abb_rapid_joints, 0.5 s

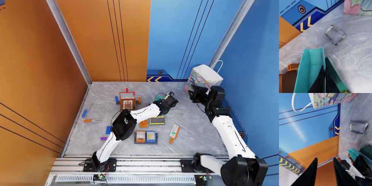R joints -4 67 56 -8 -19 98, 392 -281 313, 92 25 -30, -34 16 -93, 38. L joints -55 132 111 -29 -29 -7, 407 -126 124, 73 -16 -67, -46 -83 -30, 4. Camera -124 54 879, 64 1 -76, 1 -100 0
T_ROB_R: MoveAbsJ [-4.1,67.1,56.2,-7.8,-18.9,98.1], vmax, fine, tool0;
T_ROB_R: g_MoveTo 37.9;
T_ROB_L: MoveAbsJ [-54.9,131.9,111.3,-29.5,-29.3,-7.3], vmax, fine, tool0;
T_ROB_L: g_MoveTo 3.7;

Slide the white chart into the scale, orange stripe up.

T_ROB_R: g_MoveTo 38.5;
T_ROB_L: MoveAbsJ [-54.8,132.0,111.3,-30.3,-29.4,-7.2], vmax, fine, tool0;
T_ROB_L: g_MoveTo 24.4;
